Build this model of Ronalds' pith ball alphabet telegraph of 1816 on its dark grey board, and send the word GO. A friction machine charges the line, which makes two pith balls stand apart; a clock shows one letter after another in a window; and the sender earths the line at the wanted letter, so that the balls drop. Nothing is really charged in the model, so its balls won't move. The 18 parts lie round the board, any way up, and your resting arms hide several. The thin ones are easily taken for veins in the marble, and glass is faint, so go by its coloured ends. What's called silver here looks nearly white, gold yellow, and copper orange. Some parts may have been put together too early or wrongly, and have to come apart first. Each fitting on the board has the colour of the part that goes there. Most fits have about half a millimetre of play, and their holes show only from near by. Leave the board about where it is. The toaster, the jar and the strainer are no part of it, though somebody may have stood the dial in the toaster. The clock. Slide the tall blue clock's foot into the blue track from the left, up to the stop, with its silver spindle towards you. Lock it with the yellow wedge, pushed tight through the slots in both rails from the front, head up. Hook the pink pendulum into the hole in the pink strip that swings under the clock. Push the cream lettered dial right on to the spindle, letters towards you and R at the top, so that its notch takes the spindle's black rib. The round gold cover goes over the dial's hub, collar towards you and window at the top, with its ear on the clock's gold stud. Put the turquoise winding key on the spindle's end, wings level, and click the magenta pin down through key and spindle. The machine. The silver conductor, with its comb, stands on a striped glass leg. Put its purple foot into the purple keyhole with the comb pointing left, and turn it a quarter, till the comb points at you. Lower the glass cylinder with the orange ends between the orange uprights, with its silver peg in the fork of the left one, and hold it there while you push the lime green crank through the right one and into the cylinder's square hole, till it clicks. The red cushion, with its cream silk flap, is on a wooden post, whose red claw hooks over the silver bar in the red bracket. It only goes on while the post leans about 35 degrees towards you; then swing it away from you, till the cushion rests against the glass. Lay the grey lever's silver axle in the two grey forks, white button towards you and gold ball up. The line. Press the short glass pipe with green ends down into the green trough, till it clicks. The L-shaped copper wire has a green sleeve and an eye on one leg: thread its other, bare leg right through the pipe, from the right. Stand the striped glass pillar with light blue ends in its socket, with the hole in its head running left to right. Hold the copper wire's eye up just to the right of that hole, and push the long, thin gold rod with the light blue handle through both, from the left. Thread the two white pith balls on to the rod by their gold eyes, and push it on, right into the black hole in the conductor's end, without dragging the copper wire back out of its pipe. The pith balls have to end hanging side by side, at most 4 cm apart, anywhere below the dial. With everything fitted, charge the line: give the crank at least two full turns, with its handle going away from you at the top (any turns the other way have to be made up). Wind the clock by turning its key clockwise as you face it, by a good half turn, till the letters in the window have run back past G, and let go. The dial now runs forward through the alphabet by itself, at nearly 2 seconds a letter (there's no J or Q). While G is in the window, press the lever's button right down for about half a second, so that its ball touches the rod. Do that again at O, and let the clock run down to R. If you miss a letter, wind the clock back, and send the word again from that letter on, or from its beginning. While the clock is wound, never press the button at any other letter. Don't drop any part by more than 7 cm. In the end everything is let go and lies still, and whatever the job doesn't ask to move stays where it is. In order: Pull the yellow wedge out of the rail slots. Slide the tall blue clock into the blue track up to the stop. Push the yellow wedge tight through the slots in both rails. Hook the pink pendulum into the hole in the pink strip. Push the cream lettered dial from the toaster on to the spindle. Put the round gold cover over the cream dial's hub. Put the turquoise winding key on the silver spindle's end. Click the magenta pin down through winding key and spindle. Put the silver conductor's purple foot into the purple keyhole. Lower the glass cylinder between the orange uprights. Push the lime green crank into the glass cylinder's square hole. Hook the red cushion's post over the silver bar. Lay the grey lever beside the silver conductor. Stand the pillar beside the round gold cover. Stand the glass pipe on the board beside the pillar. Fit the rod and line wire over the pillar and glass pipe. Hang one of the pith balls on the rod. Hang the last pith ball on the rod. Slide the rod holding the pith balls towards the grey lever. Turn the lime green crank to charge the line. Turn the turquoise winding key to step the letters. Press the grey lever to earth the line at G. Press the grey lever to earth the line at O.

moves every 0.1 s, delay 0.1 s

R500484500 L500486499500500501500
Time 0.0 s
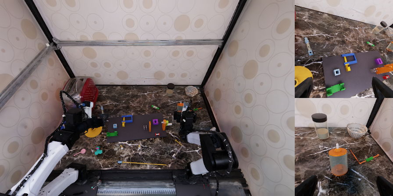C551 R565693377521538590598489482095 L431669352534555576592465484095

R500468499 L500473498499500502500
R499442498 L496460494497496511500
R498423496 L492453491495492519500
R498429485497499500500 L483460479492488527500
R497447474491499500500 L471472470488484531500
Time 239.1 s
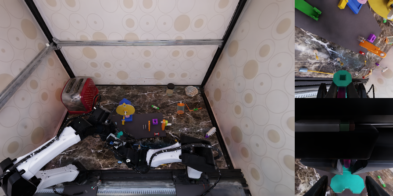C551 R460679327452529583566449555054 L458679330544586527566449554014

R500500500500500500485
R500500500500500500489
R500500500500500500489
R500500500500500500489
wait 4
L500500500500500500514
L500500500500500500509
L500500500500500500507
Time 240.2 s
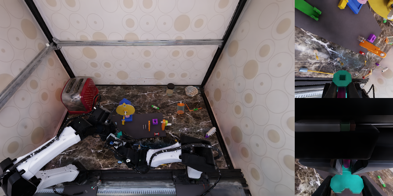C551 R460679327452529583566449555045 L458679330544586527566449554020

hold
hold
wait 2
L497496499505496504500
L497496499505496504500
L497496500504496504500
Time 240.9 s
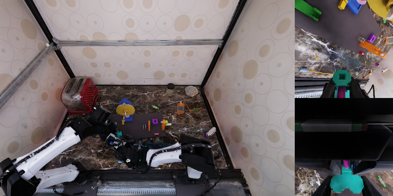C551 R460679327452529583566449555045 L458678330543586529567448554023

L497500501501497502500
L497502501500498502500
L497504500
L497504500
L498503500
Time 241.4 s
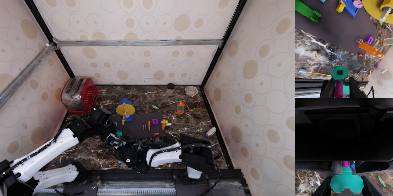C551 R460679327452529583566449555045 L458677330542585532566447554023

L498503500
L498503499
L499503499
L499503499
L499503499
L499503499
L499502499
L499502499
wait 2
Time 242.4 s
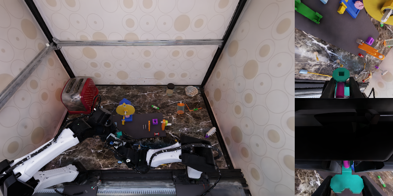C551 R460679327452529583566449555045 L458677330541586532566448554023

hold
L500504501
L500507502
L501507502
L502504502
L503500503
L503499503
L503499503
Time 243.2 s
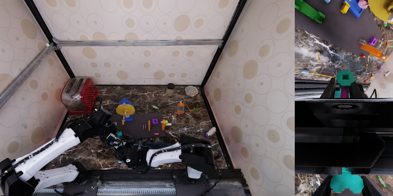C551 R460679327452529583566449555045 L457679330539587531567450555023

L502499503
L502499502
hold
hold
L500500500500500500483
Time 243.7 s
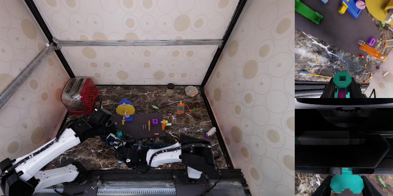C551 R460679327452529583566449555045 L458679331540586532566449554023

L499500500500500500483
L499500500500500500492
L499500500500500500492
L499500500500500500492
hold
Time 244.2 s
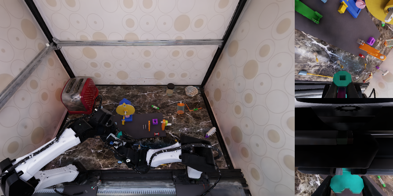C551 R460679327452529583566448555045 L458679331541586532566448554014

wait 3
R500500500500500500514
R500500499500500500509
R500500500500500500506
hold
hold
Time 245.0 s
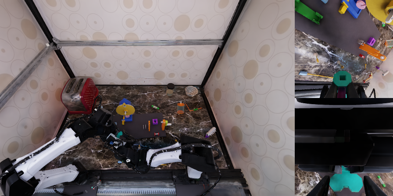C551 R460679327452529583565448555054 L458679331541586531566449554014

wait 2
R500499499505496504500
R499499499510493508500
R500501499514489511500
R498500499516487511500
R497494499512490510500
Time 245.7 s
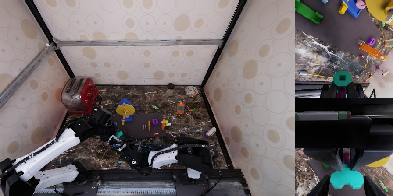C551 R461681327447519582566448555054 L458679331541586532566448554014

R495486498509492509500
R496485497505495506500
R499493498503496503500
R501501499502498499500
R501503499501498498500
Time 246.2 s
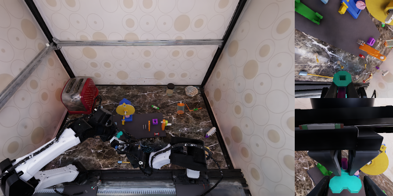C551 R460677327441507580568450554054 L458679331541586532566448554014

R501504499
R501505499
R501503499
R501502500
hold
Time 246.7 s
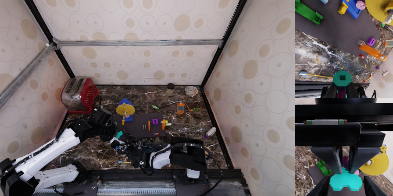C551 R460678327440508579566449555054 L458679331541586532566448554014

hold
R500501500500500500479
R500501500500500500479
R501500500500500500488
R501500500500500500489
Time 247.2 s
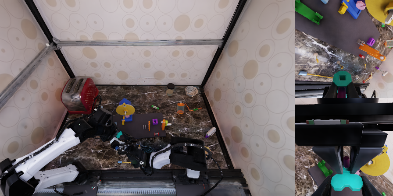C551 R460678326439508579565449556045 L458679331541586532566448555014

R501500500500500500489
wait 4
L500500500500500501514
L500500500500500501507
hold
R499497501
R498497501
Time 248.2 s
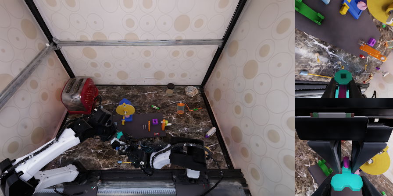C551 R460679326439508579565448556045 L457679331540586532566449555021

R498497501
R498497500
R498497500 L499496499503497503500
R498497500 L496493497507494506500
R498497500 L493489497510490509500
R498497500 L488487498511487510500
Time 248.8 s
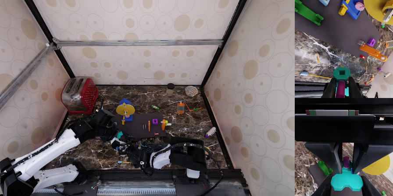C551 R460679326439508579565448556045 L458678330536586535568449553021

R499498500 L488490501508488507500
L488495504505490504500
L490499504502493502500
L492500502501495501500
L494500501501497501500
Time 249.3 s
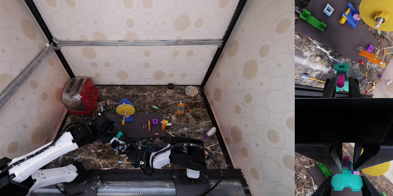C551 R460678327439508579565449556045 L457675329528585545568450554021

L495500501
L496500501
L498501500
L499502500
L499502500
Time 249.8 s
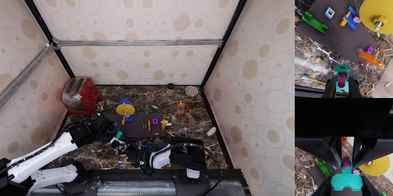C551 R460678327439508579565449556045 L456674329526585546567449555021

hold
hold
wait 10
L499500502500500497500
L498500504500500496500
L499499503500501496500
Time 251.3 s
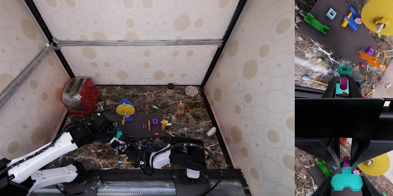C551 R460678327439508579565449556045 L454675330525585546566450556021

L504496502501503496500
L506497500501504497500
L506497500501504498500
L506497500501503498500
L506497500501503498500
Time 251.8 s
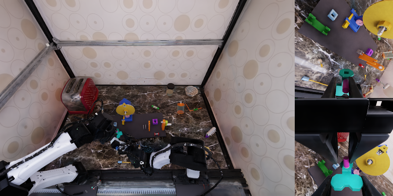C551 R460678327439508579565449556045 L453676330526585546564449557021

L505497501501503498500
L504497500
L502498500
hold
hold
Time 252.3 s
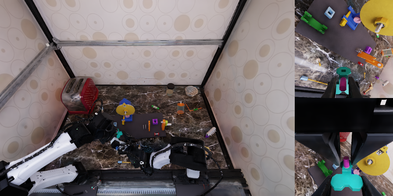C551 R460678327439508579565449556045 L455675330529584546565447555021

L500500501500499500479
L500500501500499500479
L499500500500499500492
L498501500500499501492
L499501500500500501492
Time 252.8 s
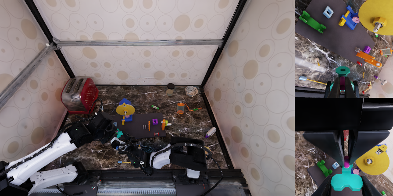C551 R460679327440508579566449555045 L455675330530583546564447555009

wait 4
L496497498
L494493497
L492489496
L491485496
L491483496
L491483495
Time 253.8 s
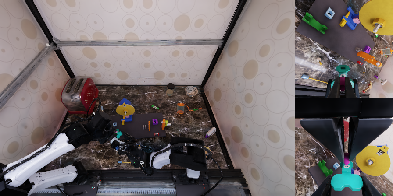C551 R460678326438508578565449556045 L454673329530584546565447555009

L493486497
L496490498
L498493499
L499494500
L500493501
